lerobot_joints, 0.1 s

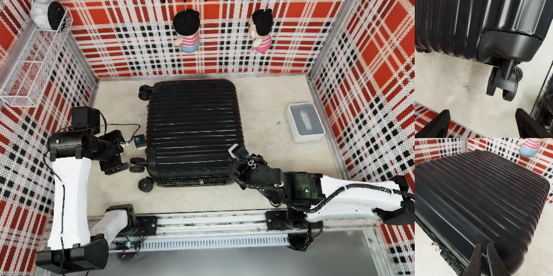R joints 81 44 39 -25 42 8, 151 -74 250, 76 53 -38, 63 -76 18, 9. L joints 4 58 73 -86 15 79, 181 275 250, 34 -22 -91, -93 -24 -29, 72. Camera -166 17 930, 50 -1 -86, -4 -100 -1
{"right_j1.pos": 81.3, "right_j2.pos": 43.6, "right_j3.pos": 39.1, "right_j4.pos": -25.2, "right_j5.pos": 41.6, "right_j6.pos": 8.3, "right_grip.pos": 10, "left_j1.pos": 4.3, "left_j2.pos": 57.6, "left_j3.pos": 73.4, "left_j4.pos": -85.9, "left_j5.pos": 14.5, "left_j6.pos": 79.3, "left_grip.pos": 79}

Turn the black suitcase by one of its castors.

{"right_j1.pos": 90.5, "right_j2.pos": 48.2, "right_j3.pos": 35.4, "right_j4.pos": -16.3, "right_j5.pos": 58.1, "right_j6.pos": 17.5, "right_grip.pos": 10, "left_j1.pos": 2.4, "left_j2.pos": 56.7, "left_j3.pos": 74.8, "left_j4.pos": -85.7, "left_j5.pos": 13.9, "left_j6.pos": 70.4, "left_grip.pos": 80}
